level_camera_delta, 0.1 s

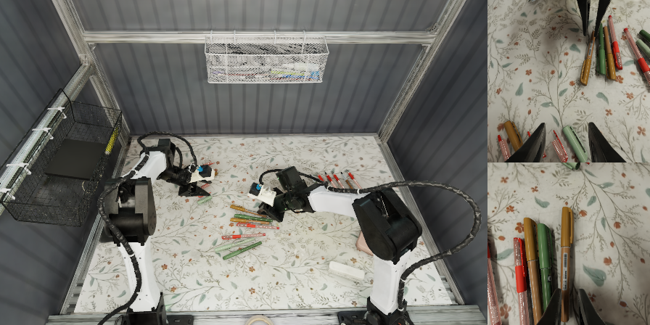R 57 844 491, -63 75 20, 30 -1 96, 19. L -134 783 544, 75 66 6, -7 17 -98, 46. Camera 877, -1 77 64, 100 1 0

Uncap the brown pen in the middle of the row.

R501503500499501499510 L500500500500500500501
